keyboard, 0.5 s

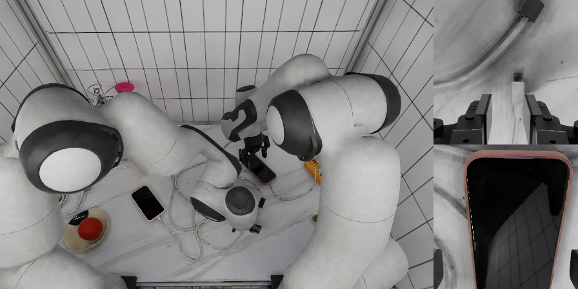R 158 839 590, 20 94 -27, 80 0 60, 85. L 82 848 325, 10 98 20, 88 1 -48, 23. Camera 892, -1 78 63, 100 1 0

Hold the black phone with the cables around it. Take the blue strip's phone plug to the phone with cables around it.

R> x1 L> x1
